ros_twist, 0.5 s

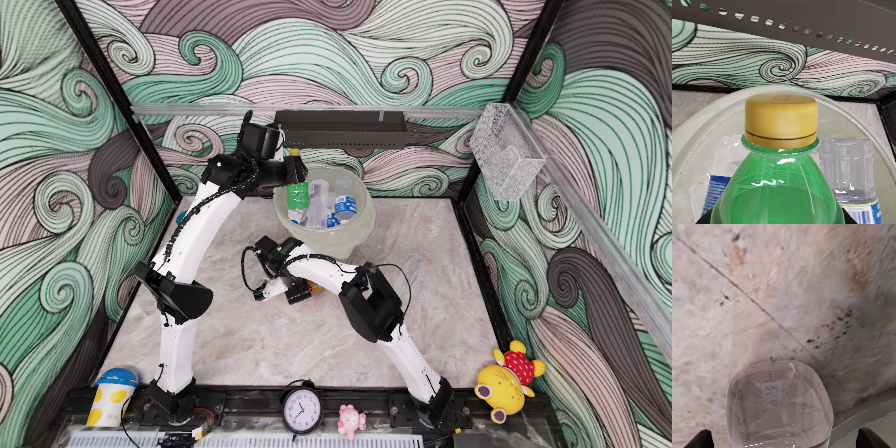R 316 49 51, 21 -2 -98, 90 40 18, 73. L 489 41 359, 72 -35 -59, -14 -92 37, 60. Camera -127 -71 879, 64 0 -76, 1 -100 0

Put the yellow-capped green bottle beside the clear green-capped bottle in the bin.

right_twist: {linear: {x: 0.002, y: 0.000, z: -0.012}, angular: {x: 0.00, y: -0.01, z: 0.00}}
right_gripper: {position: 0.054}
left_twist: {linear: {x: 0.000, y: 0.000, z: -0.016}, angular: {x: 0.01, y: 0.02, z: 0.01}}
left_gripper: {position: 0.073}
